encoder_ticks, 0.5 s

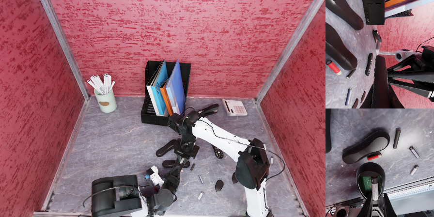R joints 43 118 105 -84 -13 71, 242 -25 129, -23 8 -97, -47 -88 5, 16. L joints -76 103 18 74 -48 -99, 205 2 110, 88 -46 -13, 12 -5 99, 20. Camera -111 81 910, 65 -1 -76, -1 -100 1
2541,3389,3246,1091,1897,2858,16,1183,3221,2254,2885,1503,917,20

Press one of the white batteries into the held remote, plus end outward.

2571,3361,3248,1106,1958,2886,16,1183,3221,2254,2885,1503,917,0
